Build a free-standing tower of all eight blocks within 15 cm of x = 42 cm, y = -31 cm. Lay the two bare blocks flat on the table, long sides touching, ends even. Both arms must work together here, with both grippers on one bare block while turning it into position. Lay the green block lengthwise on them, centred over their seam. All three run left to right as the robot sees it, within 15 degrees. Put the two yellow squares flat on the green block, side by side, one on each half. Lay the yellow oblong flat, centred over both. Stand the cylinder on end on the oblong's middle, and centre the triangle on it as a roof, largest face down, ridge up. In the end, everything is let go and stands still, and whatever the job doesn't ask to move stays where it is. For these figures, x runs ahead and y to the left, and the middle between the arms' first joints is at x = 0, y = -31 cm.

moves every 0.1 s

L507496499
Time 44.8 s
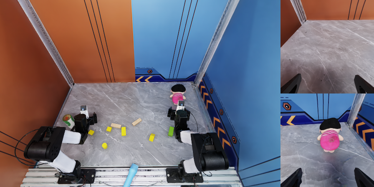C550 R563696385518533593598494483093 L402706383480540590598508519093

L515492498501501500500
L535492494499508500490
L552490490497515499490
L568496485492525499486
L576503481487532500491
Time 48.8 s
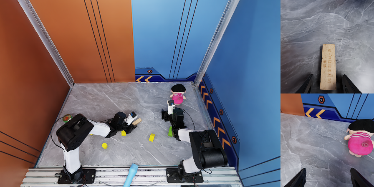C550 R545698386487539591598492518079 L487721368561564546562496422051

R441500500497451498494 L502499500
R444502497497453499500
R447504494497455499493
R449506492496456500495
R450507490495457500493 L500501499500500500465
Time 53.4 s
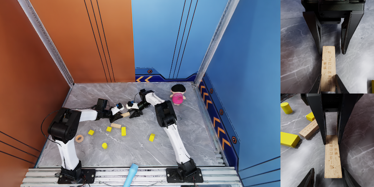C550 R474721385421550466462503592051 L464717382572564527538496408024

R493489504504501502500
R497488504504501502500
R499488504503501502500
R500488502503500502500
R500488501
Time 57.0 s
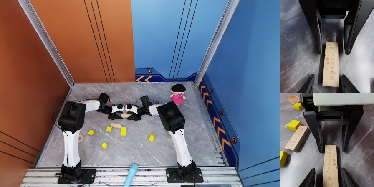C550 R472721383413549498498500600048 L462722384576565501503497400048

R534485494500502498500 L481463491502501499500
R551474490499504498500 L470451487502501501500
R562472488494519495500 L470455473502505514500
R564477489489533491500 L475468459501509527500
R564493484481547486500 L479485447499513538500
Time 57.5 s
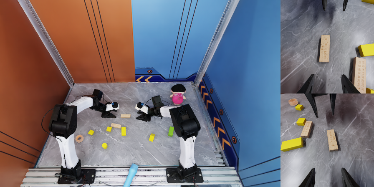C550 R492711377416554512518506598048 L452710379566575501499502400048

R564503489477556483500 L480497439497515543500
R564509486476558481500 L484502447498512537500
R565511482476558480500 L486504456499509530500
R567511477477558480505 L493505474499505517500
R569512472477557480505 L499504487500502507500
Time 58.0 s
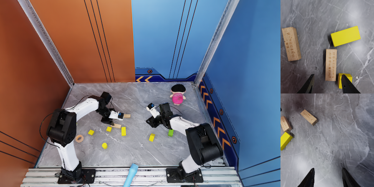C550 R511708368442572539570519569050 L451711365535594494483500402048

R568508472478556480500 L501501493
R567504472479556480500 L501501493498499499500
R568503471480555480500 L500499495
R568501469480555480500 L500499495
R565498473483550482500 L502498494
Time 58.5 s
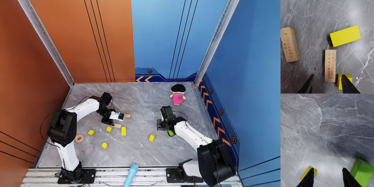C550 R533707357488590541599512503052 L451712364533594494482500402048

R562496476486546483500 L502498494
R552503479490532486500 L501499494
R544508483493520489500 L501499494
R531508491497510492500 L501498494
R522510495499505494500 L502498495
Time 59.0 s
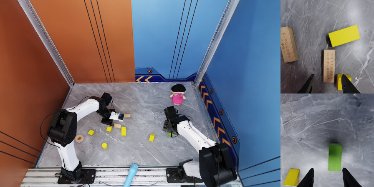C550 R546708351506594533596504472052 L451713364533594493482499402048

R515509497499503495500 L502497496
R511507500500502495500 L501497497
R509505501500501495500 L500497498
R509503501500501495500 L500496499
R509503500500501495500 L500497499
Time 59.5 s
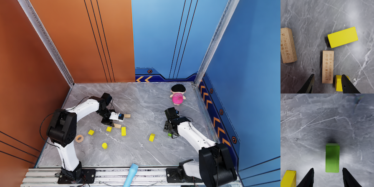C550 R547710350506594533596504471052 L452713363534594492483498402048

R509503500499501495500 L500498499
R509503500499501495500
R509503500499501495500
R509503500499501495500
R508503499499501496500
